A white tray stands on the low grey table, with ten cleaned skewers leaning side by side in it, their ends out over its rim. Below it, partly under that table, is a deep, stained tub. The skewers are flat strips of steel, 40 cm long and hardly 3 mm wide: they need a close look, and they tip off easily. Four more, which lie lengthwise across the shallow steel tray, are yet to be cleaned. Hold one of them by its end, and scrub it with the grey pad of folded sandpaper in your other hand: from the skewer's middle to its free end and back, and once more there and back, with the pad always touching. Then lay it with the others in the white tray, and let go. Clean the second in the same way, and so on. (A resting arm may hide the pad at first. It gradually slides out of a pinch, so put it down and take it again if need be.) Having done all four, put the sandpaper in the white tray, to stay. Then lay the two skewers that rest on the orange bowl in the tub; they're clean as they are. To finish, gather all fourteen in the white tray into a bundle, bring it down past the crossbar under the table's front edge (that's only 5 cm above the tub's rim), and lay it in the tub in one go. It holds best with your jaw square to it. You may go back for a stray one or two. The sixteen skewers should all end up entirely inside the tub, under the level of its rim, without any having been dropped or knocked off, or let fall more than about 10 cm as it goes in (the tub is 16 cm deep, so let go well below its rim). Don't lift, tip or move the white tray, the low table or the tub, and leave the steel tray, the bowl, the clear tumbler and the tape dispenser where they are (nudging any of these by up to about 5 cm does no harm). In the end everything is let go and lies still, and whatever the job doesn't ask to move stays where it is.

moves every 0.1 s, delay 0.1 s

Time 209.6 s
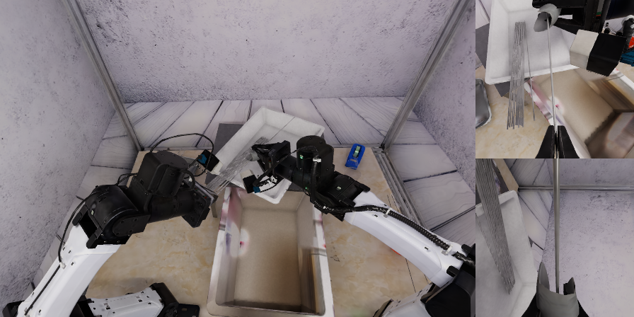C548 R504625368434518573487402513021 L481628331554566553571499429002

R492499489501498502500 L502498500
R499499496501497502500 L501498500
R510499509500497502500
R520499519500497502500
R522499521501496502500 L499499498
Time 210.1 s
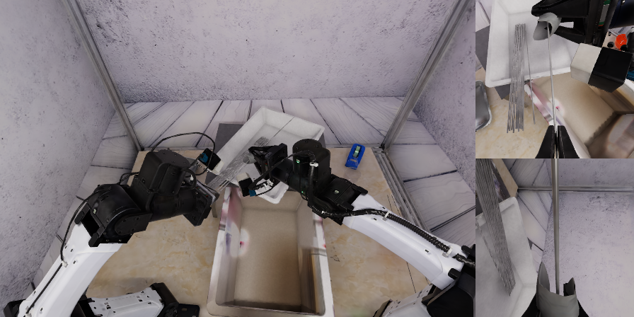C548 R503625366434518573487402513021 L482628332554565553570500429002

R528499528 L497500496
R532499534 L493502492
R533500537 L491503492
R534501539 L491503493
R533503538 L493504495
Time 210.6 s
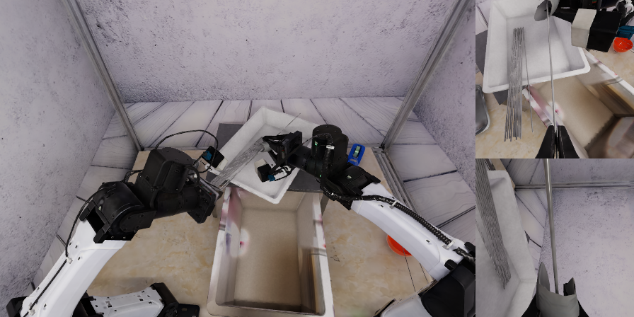C548 R514623376431516570490401513021 L484627333555564553570499428002

R532504536 L496504498
R532504536 L498504500
R533503535 L499503501
R530502531 L499502501
R524502524 L499502501
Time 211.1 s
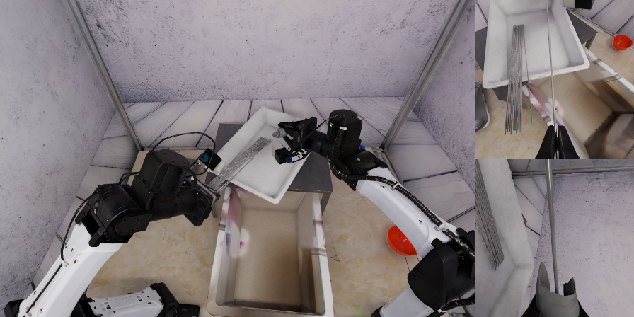C548 R526624390431515571491401513021 L483628332555565553570499428002

R518503518 L499502501
R507502506 L499502502
R499502498 L499501502
R488502486 L499501502
R480502476 L498500502
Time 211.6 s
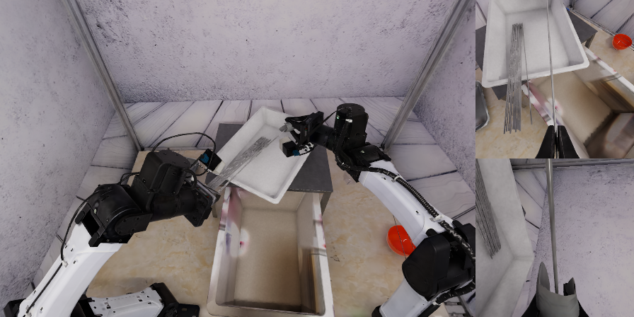C548 R531624395432516571490401513021 L482628331555565552570499428002

R476501471 L499500502
R472495465 L501497503
R472491463 L503496504503500498500
R473491464 L503496503
R472492464502501502500 L503496503
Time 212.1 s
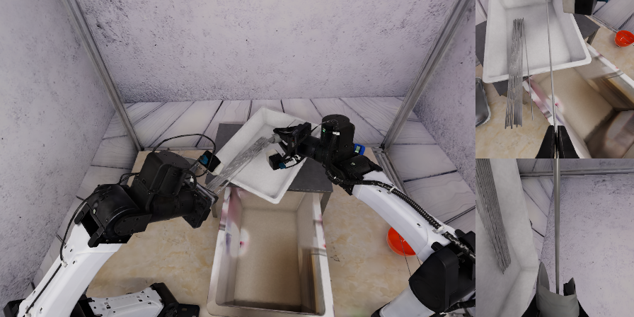C548 R520627385432519571487402514021 L481629331553567552570499429002

R472493464502501502500 L503497504
R474495467 L503498503
R474495467 L503499502
R473496467 L503499502
R480497474 L503499501
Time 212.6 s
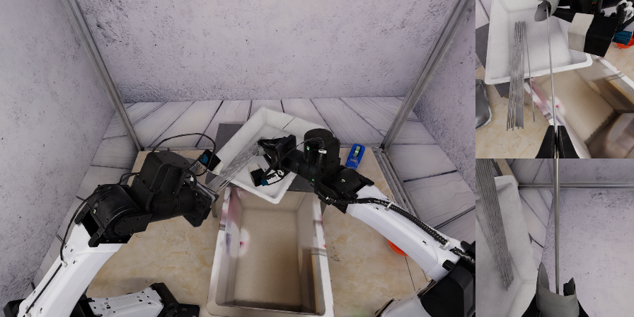C548 R508626372433519572487402513021 L482628332553566553571500430002

R483497477 L501499501
R484497478 L500499502500500499500
R483498478 L497499503500498499500
R483498477501499503500 L496499504499498499500
R487498481 L494499506499496499500
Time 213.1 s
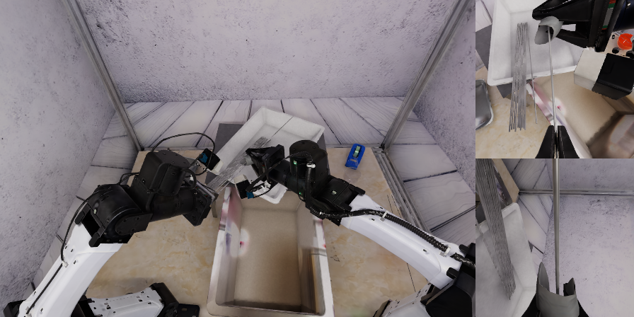C548 R500625364433518572486402512021 L481628332553565554571500430002

R489498484 L492499507499495499500
R494497488 L490498508500493500500
R498498492 L488499509500492500500
R501499495 L486499510500491500500
R503499498 L486499508500492501500
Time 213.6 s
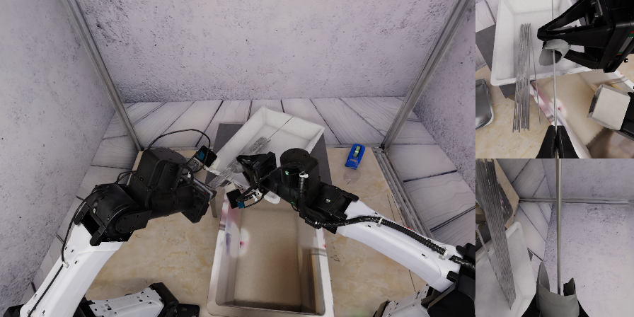C548 R495625359431517570487402512021 L480628334553565555573499432002

R503499498 L486501508500492501500
R504499499 L486501507499492501500
R504499499 L484501508499491501500
R504499499 L485501506499492502500
R504499499 L488501504500493502500
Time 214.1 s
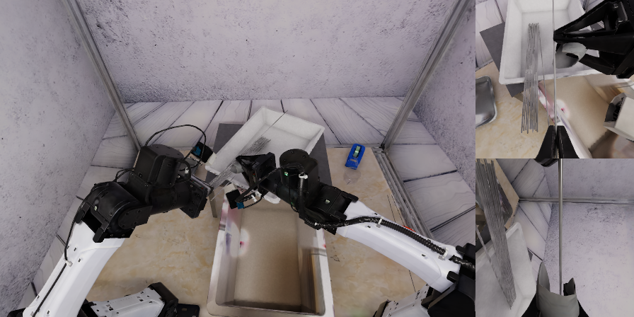C548 R494625358432517571487402512021 L478628337550565557576498435002

R504499499 L490501502500494502500
R503497499 L490501502500494502500
R502496499 L490501502500494502500
R501497499 L489501502500494502500
L491501501499494501500
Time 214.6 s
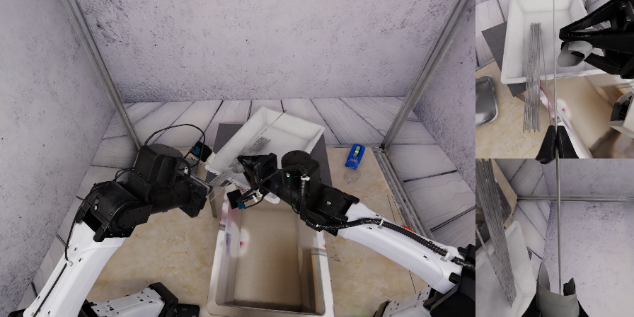C548 R495625358432516572489401511021 L478628338550565558577499436002

R500502500 L492501500499495501500
R500502500 L493501500499496501500
L495501499
L497500498
L498499498
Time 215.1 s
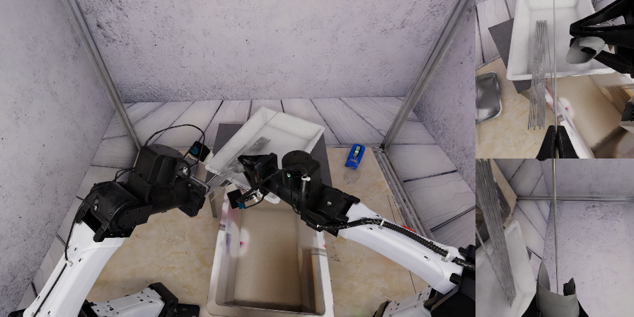C548 R496624358432516572489401511021 L476629338546566560579500439002

L499498499
L500498499
L501498500
hold
hold
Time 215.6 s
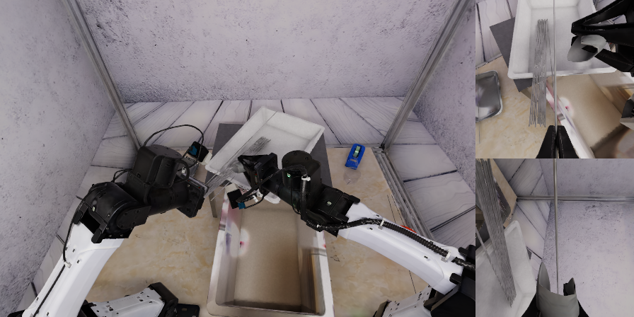C548 R496624358432516572489401511021 L475628338546566560580500440002

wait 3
R507501500 L505509503496499502500
R514501501 L509517505493497504500
R519501501 L513527507489494507500
R520500502 L514533509488493509500
R516501503 L511531509489492509500
R509504502 L504527506492493507500
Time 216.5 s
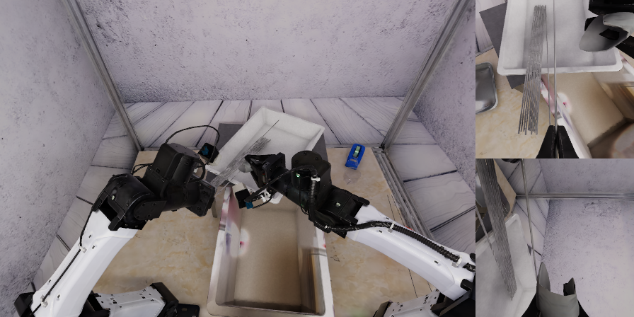C548 R501623358433515573490401511021 L480635340540574555582498443002

R503505501 L500523502494494505500
R501506501 L498522500496496504500
R501505501 L499522500496497504500
R501505502 L500519500497498503500
R501504502 L501514500
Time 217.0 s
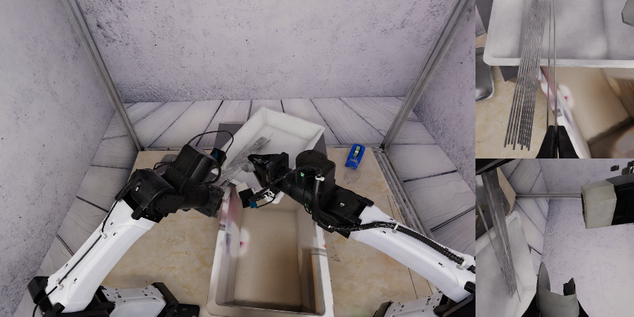C548 R502624358432515572490401511021 L480643341532580551585499448002

R501504502 L501513501
R501503501 L501513501
R500502501 L501511501500500501500
L501508501
L502505501
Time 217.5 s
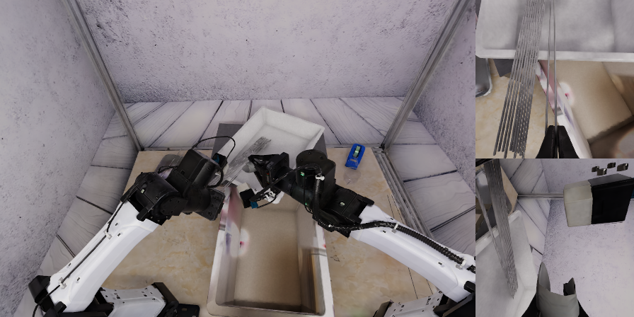C548 R502624358432516572489401511021 L480647341531581549586499448002

L501505501
L501505501
L501505501
L501505501
L501504501
L500502500
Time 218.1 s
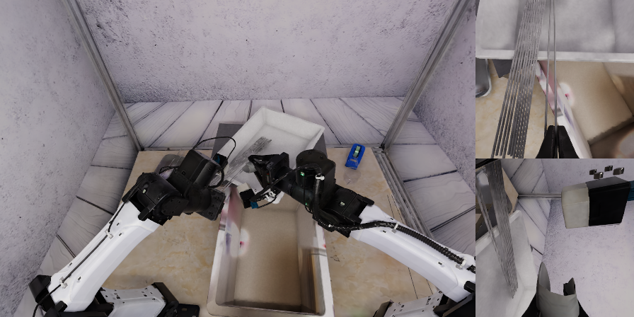C548 R502625358432516572489401511021 L481647341531581549586499448002

hold
hold
hold
L499501499500500500514
L500501499500500500509
hold
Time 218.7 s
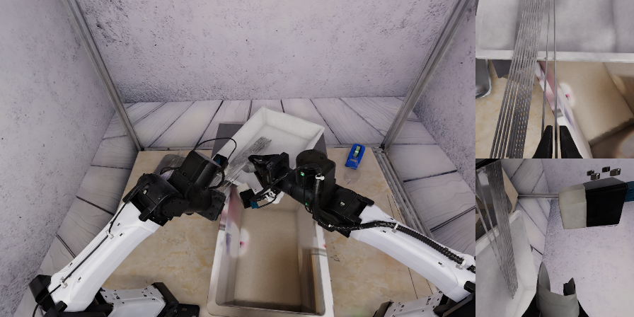C548 R502625358432516572489401511021 L481648341531581550586499448010

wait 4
L499496499
L498493497501500499500
L496488494503500498500
L494483490504500498500
L488472484506499497500
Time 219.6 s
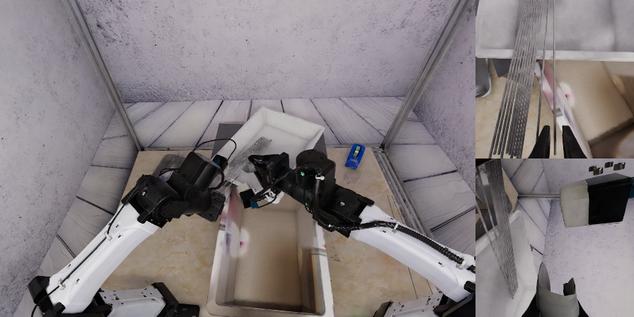C548 R502625358432516572489401511021 L480647340531580550585499448011

L483464480507498496500
L469469486507492497500
L457480493505486499500
L458492499502484501500
L456498504500482502504
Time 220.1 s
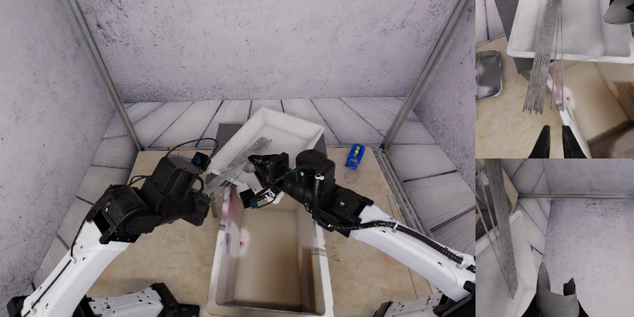C548 R502625358432516572489401511021 L472636336533573560589499453011

L456500506500481502500
L460500505500483501500
L460500503500484501500
L458503504499484502500
L464505504498487502500
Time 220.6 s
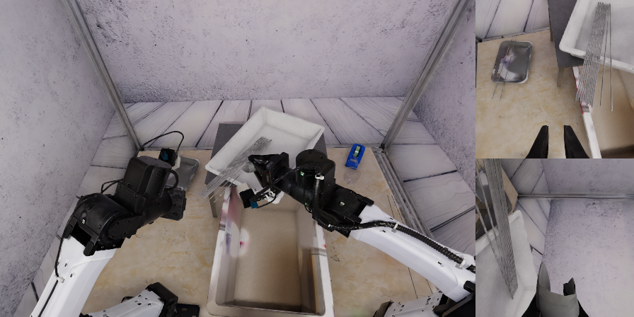C548 R502624358432516572489401511021 L455634339516570570598499479015

L466507503498489502505
L467508504498490501505
L467507505499490500500
L469508508501493500500
L471511511502496500500
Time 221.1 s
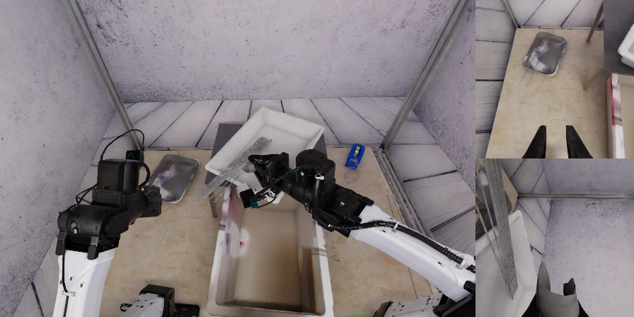C548 R502624358432516572489401511021 L437636340495571570600500506019

L470514514503497500500
L483508513503501500500
L487511515505505500500
L488516517505508500500
L480526518504507500500
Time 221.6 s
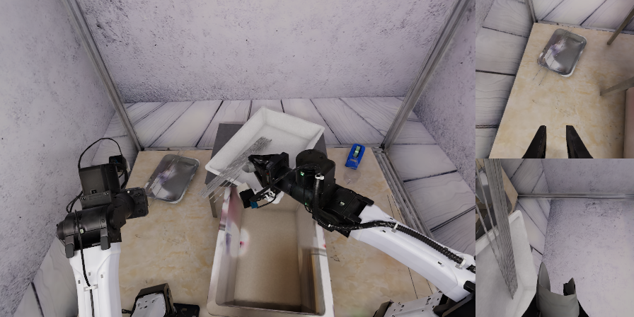C548 R502624358432516572489401511021 L424643342488571569598500518019

L488516516505508500500
L494516518506512501500
L495520519507514501500
L492531519506515501500
L495520516505513501500
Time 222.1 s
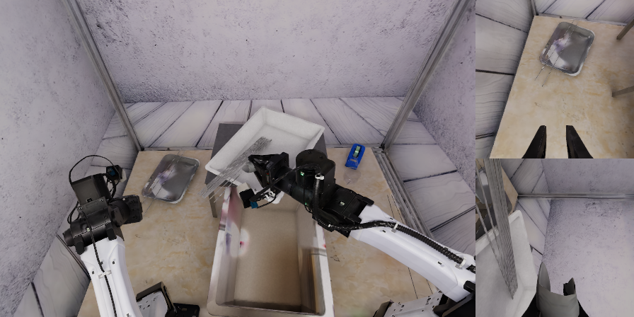C548 R502624358432516572489401511021 L417657346491572569599498515019

L496517518507514501500
L494519521508515502500
L491531520506515501500
L495521517505513501500
L495518519507514501500
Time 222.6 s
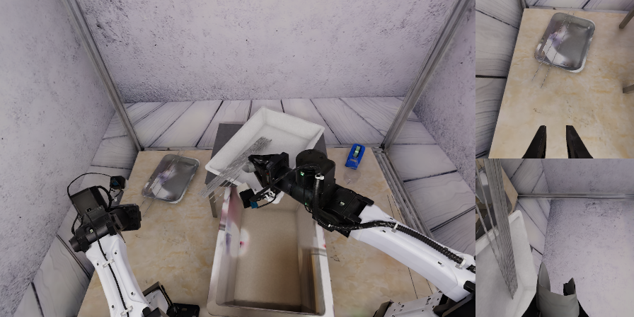C548 R502624358432516572489401511021 L413670349499572570600497505019

L493521521507514501500
L490529521507514501500
L493520517506512501500
L493519518508512502500
L492519521509513502500
